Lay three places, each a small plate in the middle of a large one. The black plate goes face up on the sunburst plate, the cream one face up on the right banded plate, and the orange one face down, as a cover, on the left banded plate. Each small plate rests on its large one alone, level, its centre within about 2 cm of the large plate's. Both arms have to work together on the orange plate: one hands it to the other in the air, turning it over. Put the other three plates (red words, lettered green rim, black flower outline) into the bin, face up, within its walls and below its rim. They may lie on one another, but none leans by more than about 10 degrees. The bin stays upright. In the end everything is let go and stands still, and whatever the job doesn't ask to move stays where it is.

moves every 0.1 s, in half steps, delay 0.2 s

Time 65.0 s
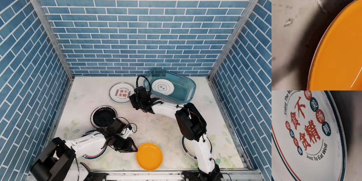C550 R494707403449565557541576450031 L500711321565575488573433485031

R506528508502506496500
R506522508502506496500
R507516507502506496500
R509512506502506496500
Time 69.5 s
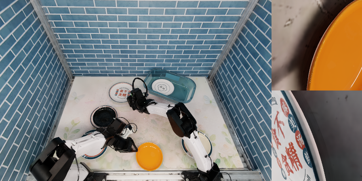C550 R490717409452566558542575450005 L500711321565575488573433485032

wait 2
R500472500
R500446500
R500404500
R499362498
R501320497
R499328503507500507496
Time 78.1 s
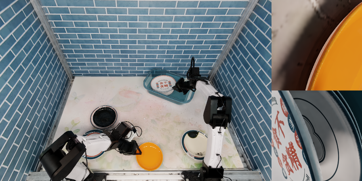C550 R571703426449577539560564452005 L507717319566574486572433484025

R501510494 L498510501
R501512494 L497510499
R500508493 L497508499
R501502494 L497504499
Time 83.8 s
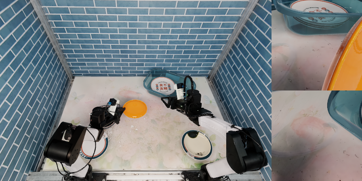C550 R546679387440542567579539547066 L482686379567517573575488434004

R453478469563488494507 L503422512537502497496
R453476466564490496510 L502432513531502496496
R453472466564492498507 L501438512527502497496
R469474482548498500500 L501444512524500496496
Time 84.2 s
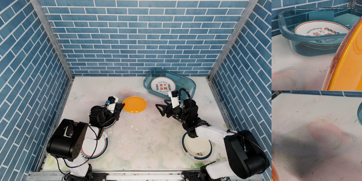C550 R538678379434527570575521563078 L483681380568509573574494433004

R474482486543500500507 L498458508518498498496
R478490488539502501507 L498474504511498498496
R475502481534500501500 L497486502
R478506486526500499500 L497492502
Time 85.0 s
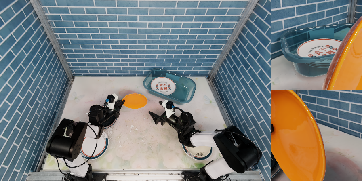C550 R529673370429505571571497571088 L483674381568501573573500432004

R482502527502504503500
R482504527
R483506525 L498504501
R486506522 L500504500
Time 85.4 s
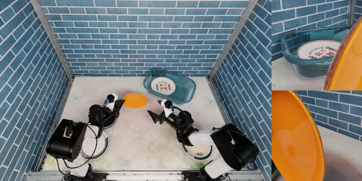C550 R527673372429504571571496571088 L483673381568500573573501432004

R491504518
R493504514 L500504500
R493506514
R493506514
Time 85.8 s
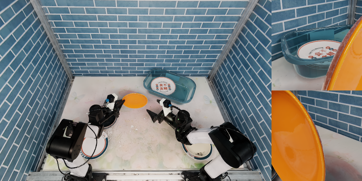C550 R526673373430504571571496571088 L483673381568500573573501432004

R493506514
R495504511
R497500507
R499496503
hold
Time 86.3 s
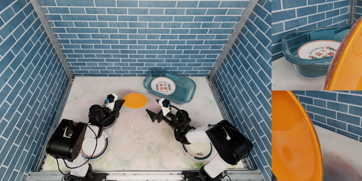C550 R526674375431504572572496570088 L483673381568500573573501432004

hold
hold
R500504500
hold
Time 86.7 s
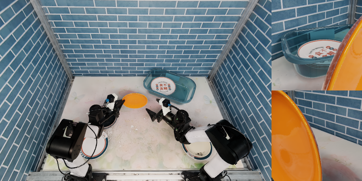C550 R526674375431503572572496569088 L483673381568500573573501432004

hold
R486504514
R473504525500498500500
R468504531
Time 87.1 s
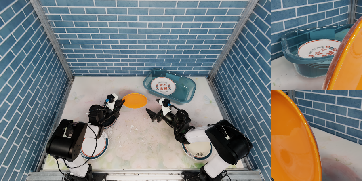C550 R525674375431503572572497569088 L483673381568500573573500432004

R480504520
R486502514
R487502513
R484502516
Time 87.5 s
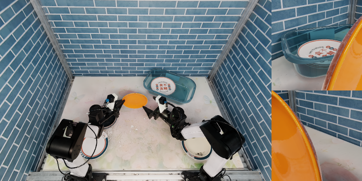C550 R521674380430502571571497570088 L483673381568500573573500432004

R486504514
R487508513
R488510511
R487512513495500496500
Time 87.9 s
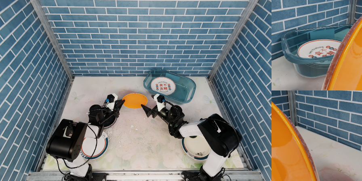C550 R518673382430500571571496570088 L483673381568500573573500432004

R491512508495500496500
R496512505495500496460
R498516501494500494460
R500516500494500494467
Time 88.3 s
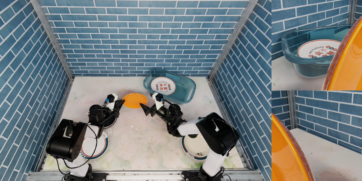C550 R517672383430500571571496570059 L483673381568500573573500432004

R500516500495500496487
R500514500495500496494
R500510500
R500508500
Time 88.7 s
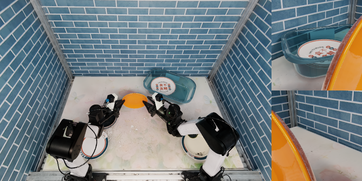C550 R517673383430501571571496570037 L483673381568500573573500432004

R500504500
hold
hold
hold
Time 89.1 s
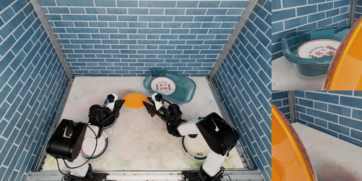C550 R517675383430504571571497570037 L483673381568500573573500432004

hold
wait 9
R500496500503500501464
R500496500503500501464
R500496500503500501486
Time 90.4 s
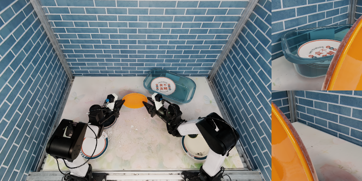C550 R517675383430504571571497570015 L483673381568500573573500432004

R501496502
hold
R501498502
hold
R501496502
R501496502
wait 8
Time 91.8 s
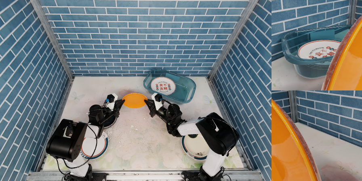C550 R516675383429503571571497571004 L483673381568500573573501432004

L500504500498500501536
L500504500498500501536
L500504500498500501525
R498504497
R497506495496496501497
R497504495496496501497
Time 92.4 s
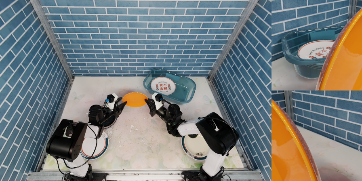C550 R517674384431502572572495569004 L483673381568500573573501432039

R497504495496496501497
R498504497 L486500486500500500516
R498504497 L471500471501500502516
R499504498 L452498453503500501519
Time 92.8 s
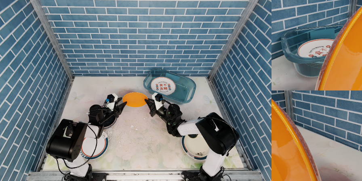C550 R517674384431502572572495569004 L483674381568501573573500432046

R499504498 L444496441503502501511
R500504500 L456496448503504501506
R487504492507498496497 L452488467501496502500
R476504482514496493497 L442486485499488503500
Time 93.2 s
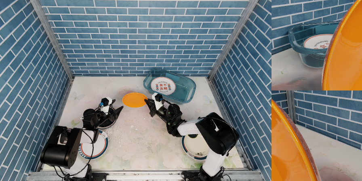C550 R517674384430503572571496570004 L473674373565501576576500435065

R461504471524492489497 L425490495495478503507
R455502465532492486497 L418498499489472505507
R460498469533494488497 L428508500486474504500
R461492471538494489497 L425512502484472506505
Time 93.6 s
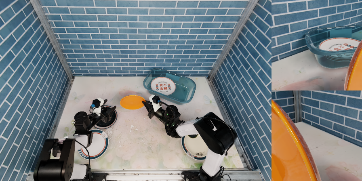C550 R511676380426503568567490573004 L461669372556500583583501444071

R460490469541496490497 L417514505482468505505
R461490471541496490497 L417514505483468504500
R460486469543496488497 L415506506484468506505
R458480470544496490497 L413500510486468504505
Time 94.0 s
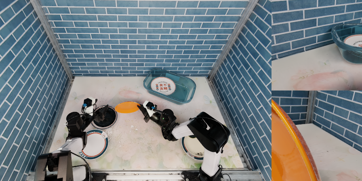C550 R503678373422499563561475575004 L449668372542505591591499458075

R461478473542498491497 L414494511487468506500
R457482471542496491497 L414488511490468507500
R457484471544496490497 L411486511490468507500
R461488473542498491497 L415488509490468507500
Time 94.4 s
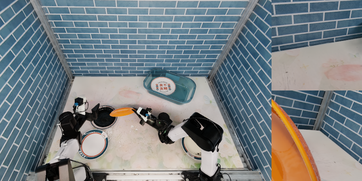C550 R496678367418494557554459573004 L435667372525512596597498475080

R458488470542498491497 L410484509490468507508
R457488468542496491497 L410484509488468508508
R460488472541496490497 L412482508490468507505
R458488470541496490497 L412482508490468507505
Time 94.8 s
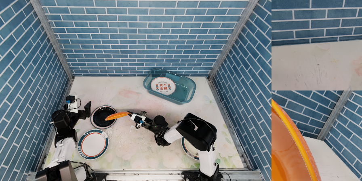C550 R488678361415490551548444568004 L422666373508517598600498492087

R457490468541496490497 L409486508487466506505
R456494467539494491497 L409488508487468506500
R447498461544492487497 L435494507489478505500
R441500455548492485497 L463502505492488503500
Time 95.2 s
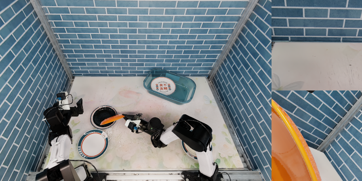C550 R481678356412487546541431560004 L408662374491522597600500509091

R434500451551490483497 L484504506495496503500
R431504447553488482497 L490500507
R431512447553490479497 L490496507
R432520449551490476497 L490496507
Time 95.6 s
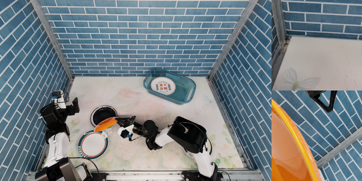C550 R470676347408483536533417545004 L405663374486525596599500514091

R430524448552490473497 L492494506
R430524448552490473497 L495492503
R435524452548490475497 L497494502
R443528458544492476497 L498496501
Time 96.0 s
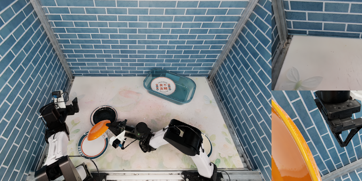C550 R459676338405484525522406525004 L404663374486525596599501514091

R452530467539494479497
R470528479528496484497
R475526483522496486497
R478522486518498488497
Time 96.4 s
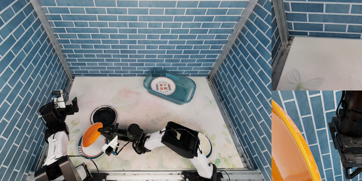C550 R451678332402488518514401508004 L404663374486525596599502514091

R476516485519496489497
R476514482518496491497
R477514484516498492497
R480516484514498493497
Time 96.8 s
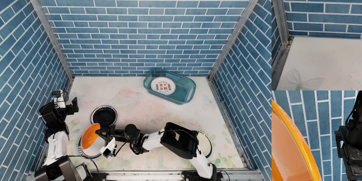C550 R448679330402491515510400501004 L404663374486525596599502514091

R481516486514498493497
R482516488514498493497
R486512493511498495497
R489510495508500497497
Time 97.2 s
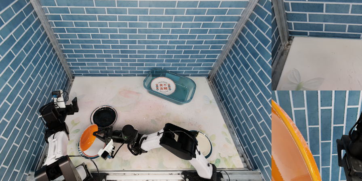C550 R446680327401493513507400495004 L404663374486525596599502514091

R493510497505500497497
R495510496
R495508496
R495506496
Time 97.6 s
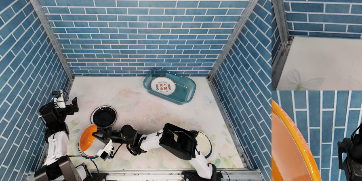C550 R445681327401493513506400495004 L404663374486525596599502514091

R495506496
R497504499
hold
hold
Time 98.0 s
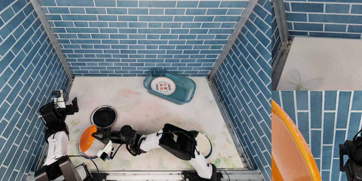C550 R445681326401494512505400493004 L404663374486525596599502514091

hold
hold
R500520500
R499542498497498499497
R498550497
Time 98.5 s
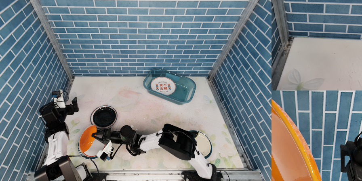C550 R444682327401494512505400493004 L404662374486525596599502514091

R499542496
R501510497500498507514
R501496497500500507506
R502496496
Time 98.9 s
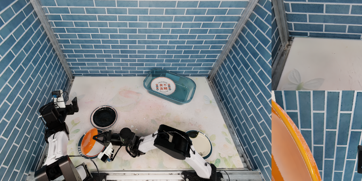C550 R444690327401496512503400493006 L404662374486525596599502514091

R502498496
R502498496
R502500496
hold
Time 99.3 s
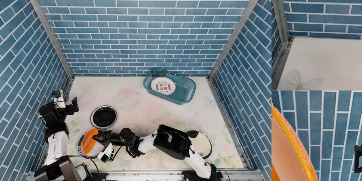C550 R444689326401494512505400493010 L404662374486525596599502514091

R511512498496498486500
R518522498493500468500
R525534498492500455506
R529530497493500450506
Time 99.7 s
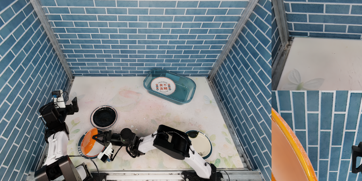C550 R444691326401497512502400494010 L404662374486525596599502514091

R529524500496500450510
R530532502496500447506
R529540500495500446509
R526536502496502447506
